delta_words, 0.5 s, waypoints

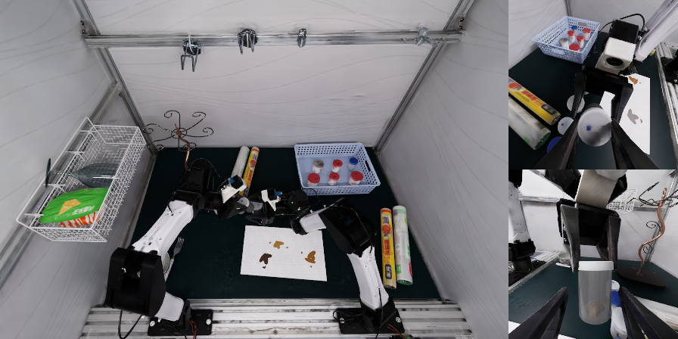R -28 764 423, -99 -10 -8, -7 -6 100, 68. L -49 724 419, 81 54 23, 32 -6 -95, 42. Camera 905, -1 78 62, 100 1 0

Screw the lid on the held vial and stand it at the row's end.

R right 20 down 2 away 1 tipaway 0 open 2 L left 1 down 4 near 1 tipaway 3 cw 6 tipleft 1 close 11
